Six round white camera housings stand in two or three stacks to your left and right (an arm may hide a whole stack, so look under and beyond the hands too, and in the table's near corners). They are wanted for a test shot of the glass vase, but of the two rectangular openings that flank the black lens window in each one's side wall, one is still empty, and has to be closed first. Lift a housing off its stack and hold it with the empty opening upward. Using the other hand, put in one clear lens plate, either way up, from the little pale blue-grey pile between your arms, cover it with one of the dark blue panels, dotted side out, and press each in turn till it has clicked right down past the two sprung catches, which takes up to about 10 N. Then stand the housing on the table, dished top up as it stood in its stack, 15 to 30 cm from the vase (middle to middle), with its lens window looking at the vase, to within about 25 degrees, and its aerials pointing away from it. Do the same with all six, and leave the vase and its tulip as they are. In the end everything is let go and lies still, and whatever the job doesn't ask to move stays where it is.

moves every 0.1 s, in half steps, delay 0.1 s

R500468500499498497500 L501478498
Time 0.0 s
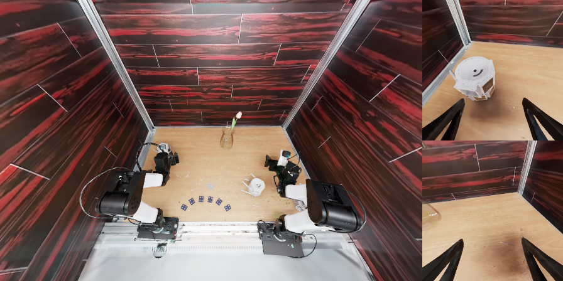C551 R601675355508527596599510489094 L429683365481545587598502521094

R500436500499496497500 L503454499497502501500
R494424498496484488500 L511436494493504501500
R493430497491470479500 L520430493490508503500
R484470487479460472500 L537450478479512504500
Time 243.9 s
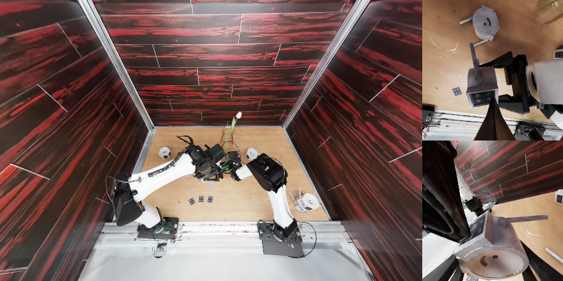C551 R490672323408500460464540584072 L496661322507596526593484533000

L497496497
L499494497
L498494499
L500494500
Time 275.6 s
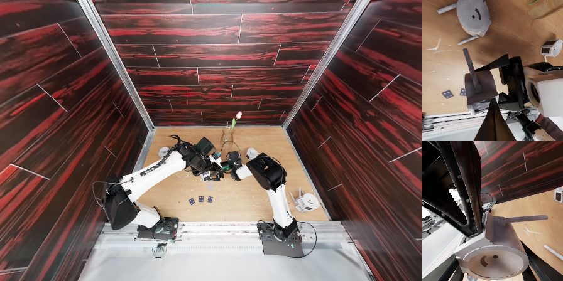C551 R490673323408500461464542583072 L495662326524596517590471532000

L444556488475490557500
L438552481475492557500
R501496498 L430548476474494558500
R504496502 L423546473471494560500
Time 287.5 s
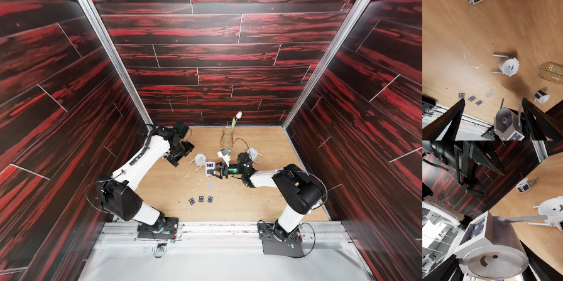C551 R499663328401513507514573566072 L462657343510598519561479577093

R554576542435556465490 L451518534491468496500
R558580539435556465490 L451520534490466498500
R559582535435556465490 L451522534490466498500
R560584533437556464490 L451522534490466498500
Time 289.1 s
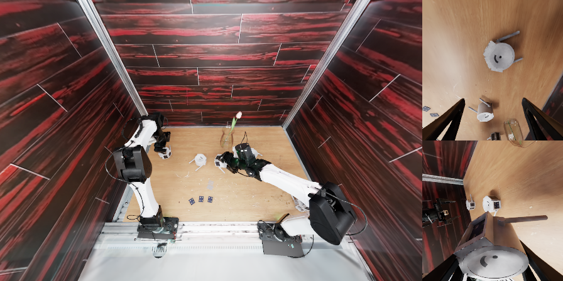C551 R516665342438565544558576471072 L426671370502600508499492600093

R576586505439554460490 L456540519487464501500
R578590499439554460490 L459542516485464500500
R581586498439554458490 L467544508485468500500
R584584495439554458490 L471542503487472501500
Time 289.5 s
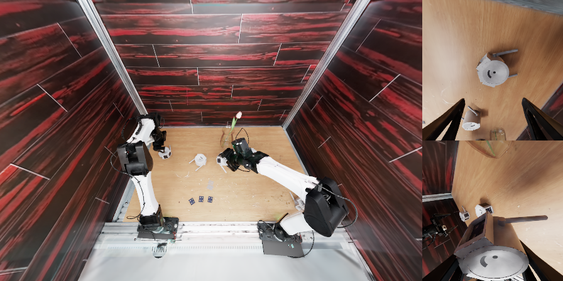C551 R519667344452578541557563447072 L419677376501600505483496598093

R584582495439554458490 L481540494488476502500
R587582492439554458490 L486536492489478500500
R591584490440554456490 L492526493493484501500
R592584486438554455490 L494520493493488501500
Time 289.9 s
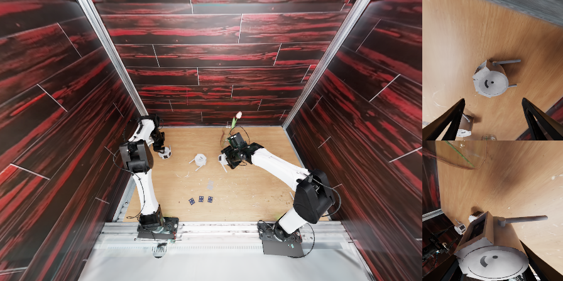C551 R522669348465588533549547427072 L417682376501600501475499597093

R590584481438554455490 L496514494496492500500
R592584477439554453490 L497514492496494500500
R589586472437552453490 L497512492496494500500
R587586466437552453490 L497512492493494501500
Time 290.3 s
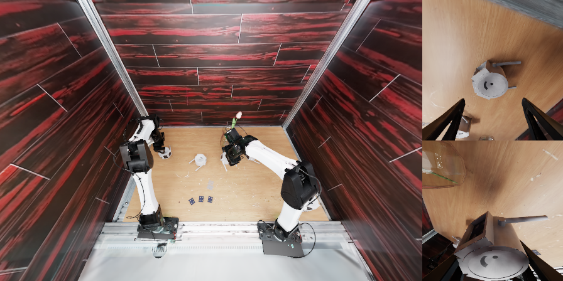C551 R525674350478595522537529411072 L417682377501600502473499596093

R582596462443546455490 L497512490493496501500
R580600457448538457490 L499510491494498500500
R577592454455530462490 L499504491
R573582459464522466490 L500498494
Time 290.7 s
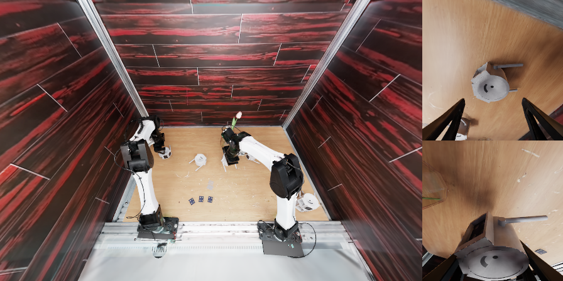C551 R527682350486599510525513404072 L416684376501600500472500596093

R569572463470518468490 L500498494
R568572465473514470490 L502498496
R569578463472512469490
R570578462472512469490
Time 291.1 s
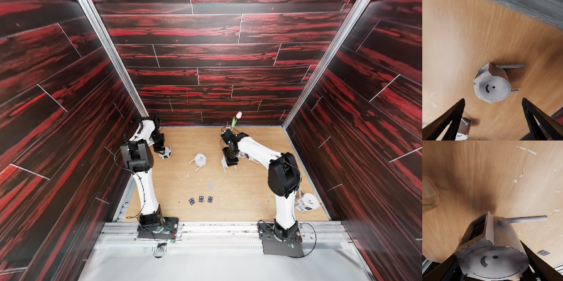C551 R526684351486599510522513403072 L416684376501600499472502596093

R570576462472512469490
R570576462472512469490
R570576462472510469490
R570578462472510469490
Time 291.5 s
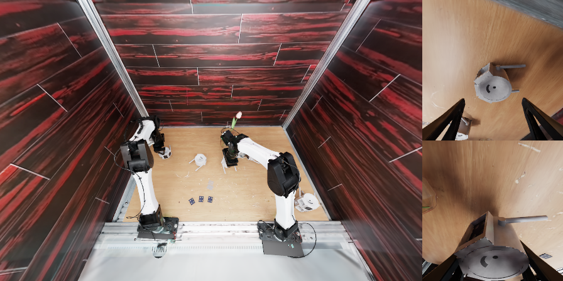C551 R526686351486599510522513403072 L416684375501600498472502596093

R570576460472510469490
R571572458472510469490
R570566460472510469490
R570564460472510469490
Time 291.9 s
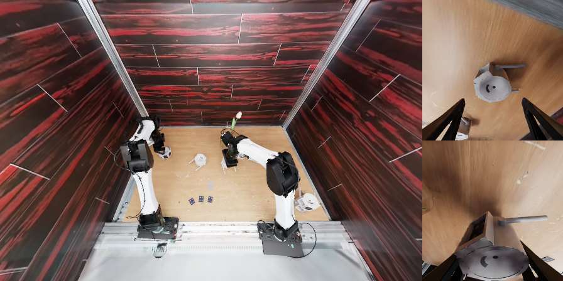C551 R526688351486599510522513403072 L416684376501600499472502596093

R571564458472510469490
R571562458470510468490
R565556457471510471490
R550534462477508478490
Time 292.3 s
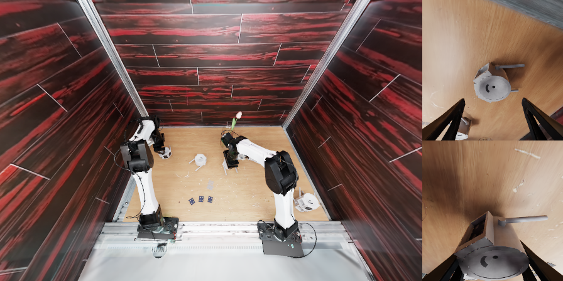C551 R531694350494600504520506402072 L416683376501600499472501596093

R531512465485504485490
R517498475490500492490
R509496482493500495490
R503494488
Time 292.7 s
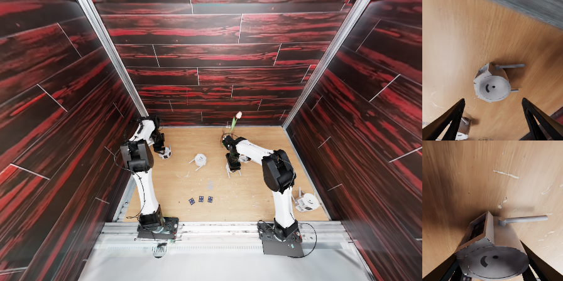C551 R535696347500600499518499402072 L416683376501600499472501596093

R500494494
R497494497
R496494500
R495494502
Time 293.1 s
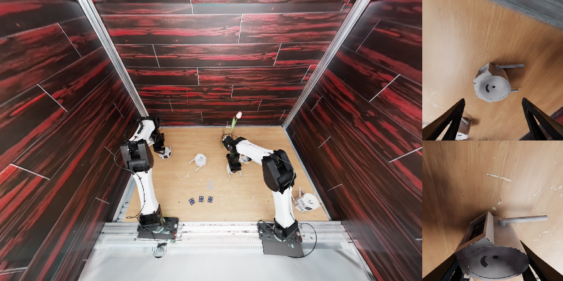C551 R536696346501600497518497402072 L416684376501600499472501596093

R497494503
R497494503
R497494503
R497494503
R497494503
R497494501
R499496502
R499496502
R499496502
R497496501
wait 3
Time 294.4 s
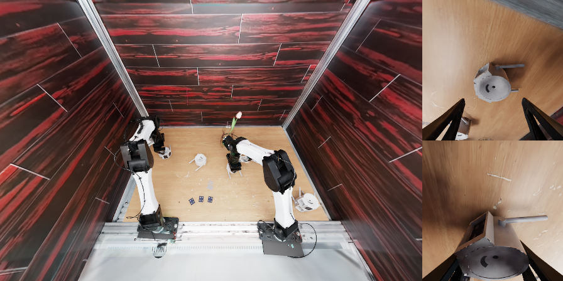C551 R536696346500600498518498402072 L416684376501600499472501596093

hold
R499508502
R500514500
R500516500
R498514499
R497510501499500502523
R497508501497500501523
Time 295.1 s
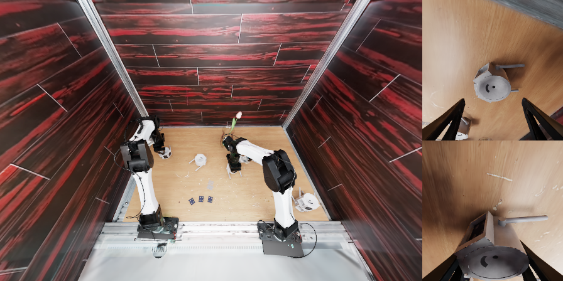C551 R536697346500600498518498402073 L416684376501600499472501596093

R498508499497500501521
R499508497
R499508497
R499508497
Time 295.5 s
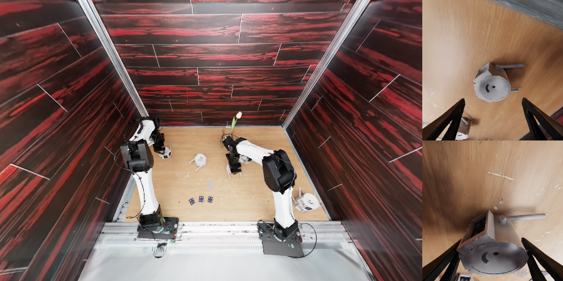C551 R535697346500600498518498402094 L416684376501600499472501596093

R501474498
R501440498
R495412496498488499500
R490396492501478498500
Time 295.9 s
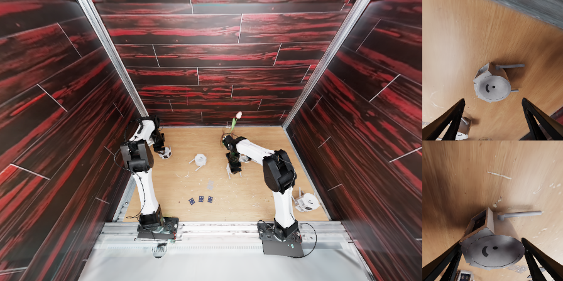C551 R534692347499600498518498402094 L416684376501600499472501596093

R476412473499464497500
R464434457497456497500
R451464445496448494500
R445482445496446494500
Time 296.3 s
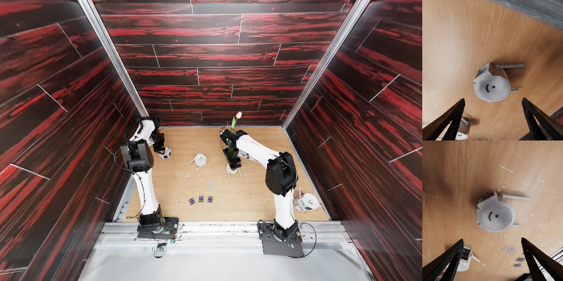C551 R528681343499600499536500407094 L416684376501600499472501596093

R444492451499446497460
R442496457501448498460
R442504461501448498478
R440510462503448499500
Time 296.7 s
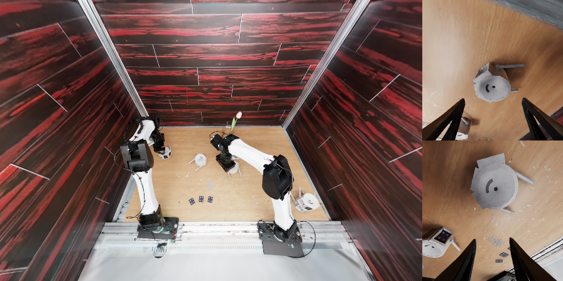C551 R518680335499600498560499420054 L416684376501600499472501596093

R439518464503448499500
R439530469503446499500
R440544471502446496500
R444552477502450496500
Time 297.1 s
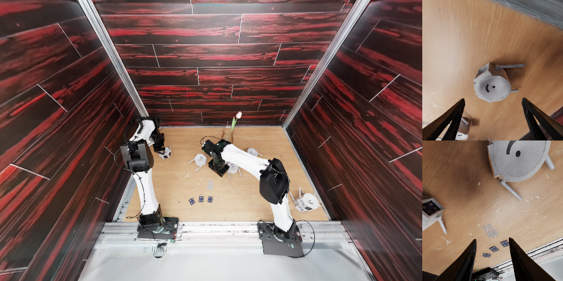C551 R509681327499600498579500438053 L416684376501600499472501596093

R460546488502462496500
R469544496503466499500
R476544501503470499500
R478548500503472497500
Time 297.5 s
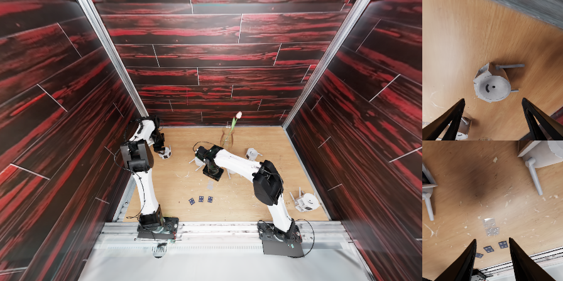C551 R503686325498600499589501454053 L416684376501600499472501596093

R484554498502474496500
R490548494500480494500
R496544498500486494500
R499542502500490494500
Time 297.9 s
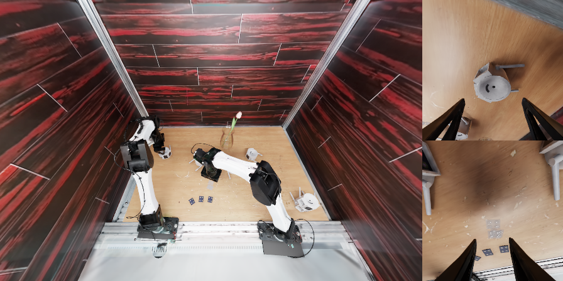C551 R500689324498600499593502462053 L416684376501600499472501596093

R504546502500490494500
R504548502500492494500
R504550502499492493500
R501542503500494494500
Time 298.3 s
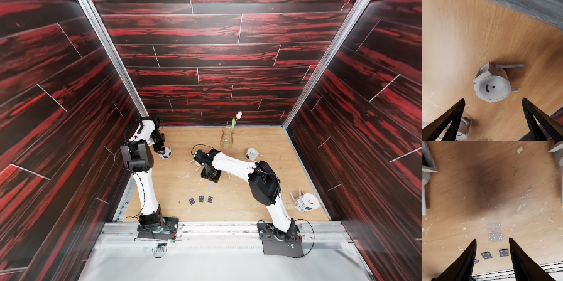C551 R500692324498600499594502465053 L416684376501600499472501596093

R504536502500494494500
R504532500500496494500
R504528500500496494500
R504526502500496494500
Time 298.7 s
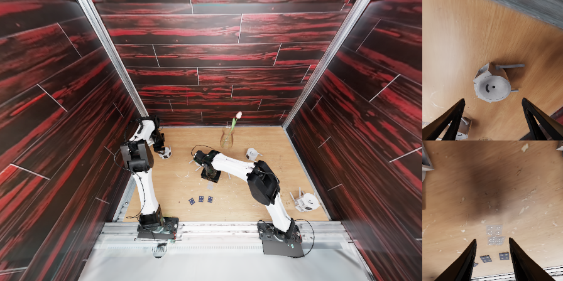C551 R500693324497600500594502465053 L416684376501600499472501596093

R504526500500496494500
R504524500499498493500
R504518500
R502506501
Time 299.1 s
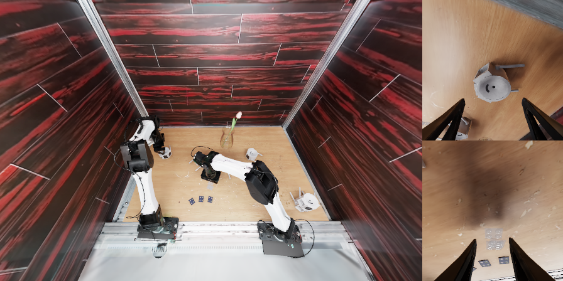C551 R501697324500600499594499467053 L416684376501600499472501596093

hold
R499494502
R499494502
R499494502
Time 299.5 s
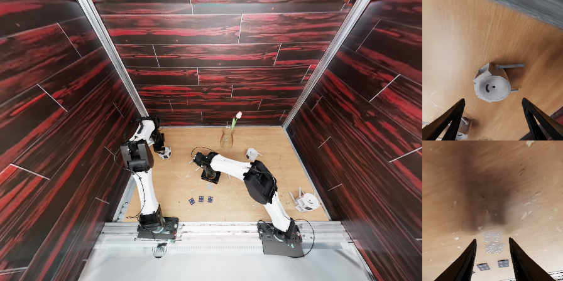C551 R501697324501600499594499467053 L416684376501600499472501596093

R497494501
R499494502
R497494501
R499494502
R499494502
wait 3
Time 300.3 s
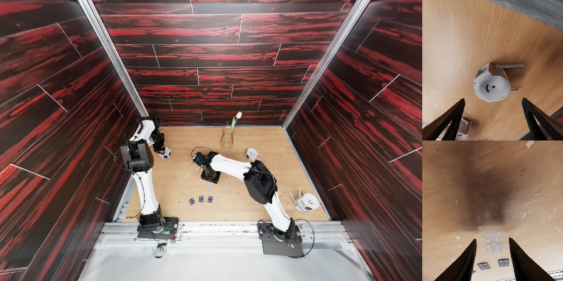C551 R501697324501600499594499467053 L416684376501600499472501596093

R498504495502504501500 L505516504500496500500
R496508490502510501500 L510530508
R496512488502514501500 L510540506
R497516486500516500500 L509546499
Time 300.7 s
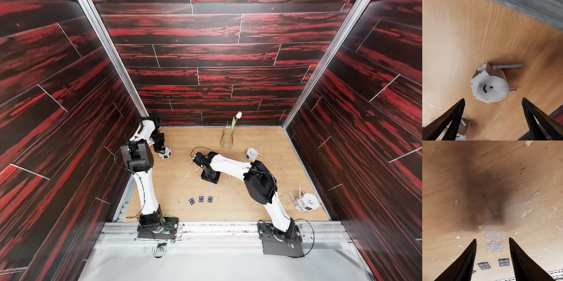C551 R500697323501600499594499465053 L416686377501600500471500596093

R500516489500512500500 L508546497
R500516494501508503500 L508544497
R500514496 L505532498
R500512496 L506532496
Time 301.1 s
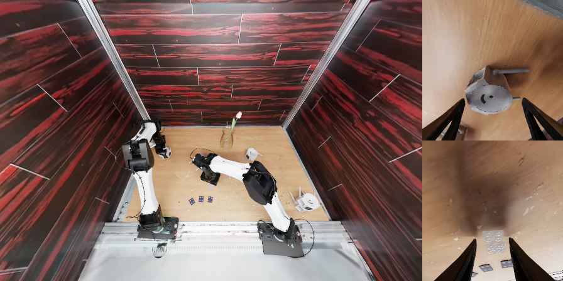C551 R500699322501600499592498461053 L416691377501600499470501595093

R497508497 L506528496
R499508497 L507530492
R500508496 L507524492
R502508494 L507524492
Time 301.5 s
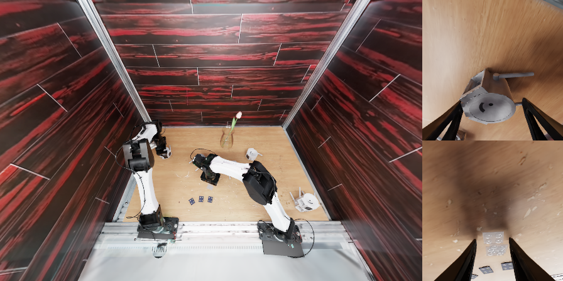C551 R500699323500600499592500461053 L416694377501600500470500595093

R502510494 L506524492
R502510494 L506528490
R500506496 L506526490
R496504498 L507520492
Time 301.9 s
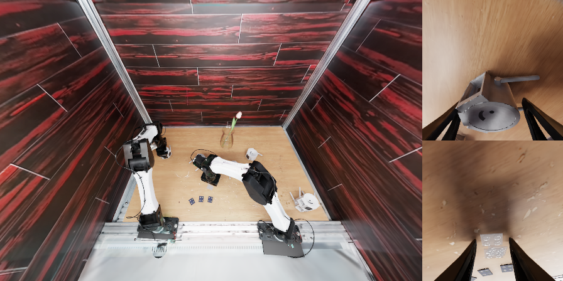C551 R500700322501600499592499461053 L416697376501600500470500595093

R499504497 L507514494
R500502496 L507510494
R500504496 L506510492
L506510492
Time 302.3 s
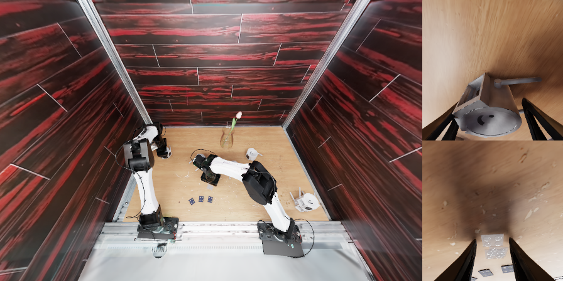C551 R500701322500600499592499460053 L416697377501600501470500595093

L506510490
L506508492
L505506493
L502502496
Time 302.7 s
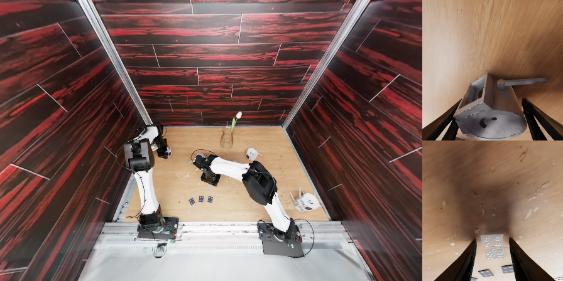C551 R500701322500600500592500460053 L417698376501600499470501595093

hold
hold
hold
hold
R499500497498500499472 L498498499501498503460
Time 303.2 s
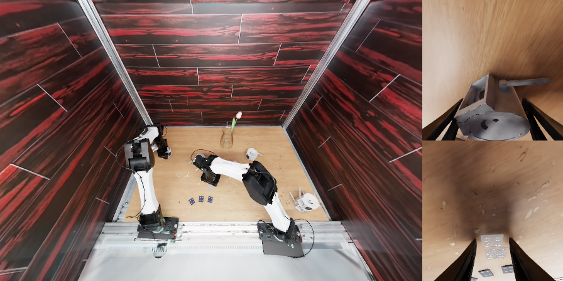C551 R500701322500600500592500460053 L417699376502600499470502595093

R501500498498500499472 L498498499501498503460
R503500499499500497485 L498498499499500502460
R504500502499502497493 L498498499499500502460
R506500502499502497493 L498496499499500502460
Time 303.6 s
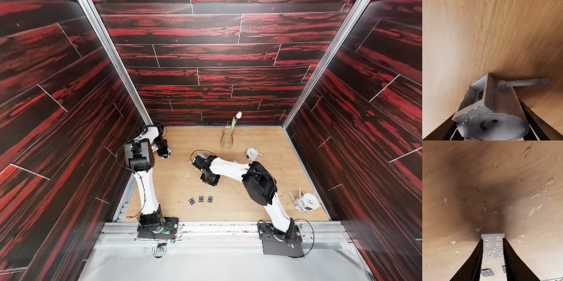C551 R500701322500600500592500461033 L417699376501600499469501595072

R504500502499502497493 L498498499499500502460
R503500503
hold
hold
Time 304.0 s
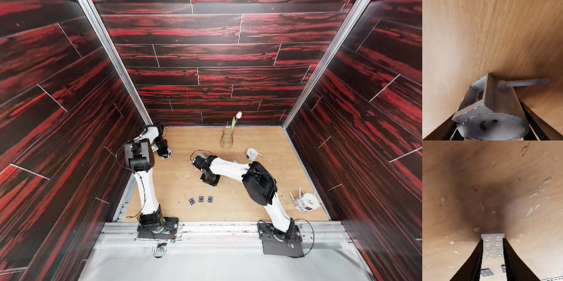C551 R500701321501600499592499460033 L417699376501600499469501595072

hold
R497502503
R499504502
R499504502
